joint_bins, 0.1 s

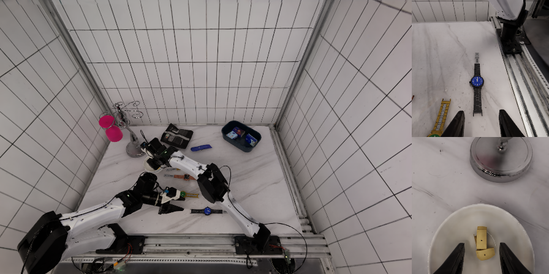R joints 52 148 136 -37 -4 -3, 392 221 76, 35 55 -76, 84 -55 -1, 39. L joints -38 64 23 2 47 30, 138 35 116, -5 -91 -42, -100 5 1, 40. Camera -141 -83 891, 66 1 -75, 0 -100 -1

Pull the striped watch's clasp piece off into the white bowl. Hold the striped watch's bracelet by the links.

128 121 126 123 128 128 112 128 128 128 128 128 128 115
